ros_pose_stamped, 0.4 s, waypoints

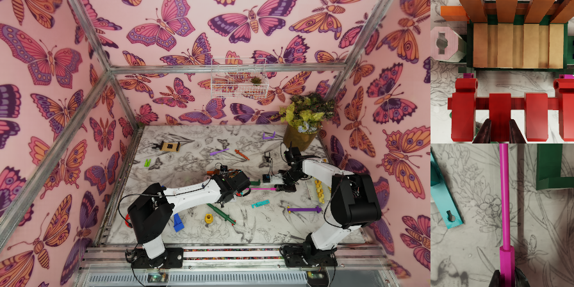R 282 -233 37, 1 26 -96, 100 -2 1, 11. L 239 35 85, 43 1 -90, -2 -100 -2, 20. Camera -120 61 885, 63 1 -78, -1 -100 -2
right_pose: {position: {x: 0.2818, y: -0.2334, z: 0.0374}, orientation: {x: -0.709, y: -0.693, z: -0.097, w: 0.090}}
right_gripper: {position: 0.0111}
left_pose: {position: {x: 0.2394, y: 0.0349, z: 0.0846}, orientation: {x: -0.975, y: 0.011, z: -0.221, w: 0.008}}
left_gripper: {position: 0.0200}

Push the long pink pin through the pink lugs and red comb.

right_pose: {position: {x: 0.2818, y: -0.2334, z: 0.0372}, orientation: {x: -0.708, y: -0.694, z: -0.096, w: 0.090}}
right_gripper: {position: 0.0000}
left_pose: {position: {x: 0.2401, y: 0.0319, z: 0.0841}, orientation: {x: -0.974, y: 0.008, z: -0.227, w: 0.004}}
left_gripper: {position: 0.0000}
